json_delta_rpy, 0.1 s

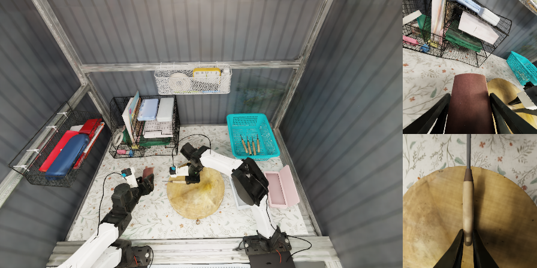R 298 27 66, -8 37 -92, 100 -1 -9, 14. L 304 229 136, 91 -22 -36, -7 -92 39, 66. Camera -100 -36 899, 65 -3 -76, -8 -100 -3

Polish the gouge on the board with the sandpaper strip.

{"right": {"position": {"x": -1.1, "y": -0.7, "z": -0.7}, "rotation": {"roll": -0.2, "pitch": 0.1, "yaw": 0.0}, "grip": 0.00}, "left": {"position": {"x": 1.3, "y": -1.2, "z": 3.9}, "rotation": {"roll": -0.3, "pitch": -0.8, "yaw": -0.2}, "grip": 0.56}}
